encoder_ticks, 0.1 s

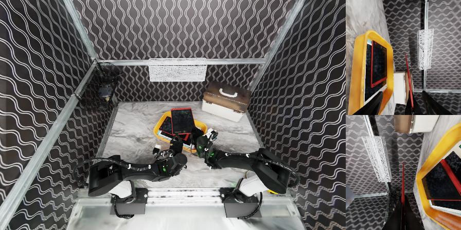R joints 51 85 34 44 41 95, 335 -61 204, 98 18 -11, -11 -2 -99, 5. L joints -72 82 34 28 -66 -103, 252 45 195, 99 -7 -14, 14 -12 98, 80. Camera -133 59 897, 63 0 -77, 0 -100 -1
2633,3020,2438,2543,2510,3131,5,1234,2980,2436,2364,1298,880,80

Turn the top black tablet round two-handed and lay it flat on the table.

2633,3020,2438,2543,2510,3131,0,1250,3053,2512,2442,1272,877,80
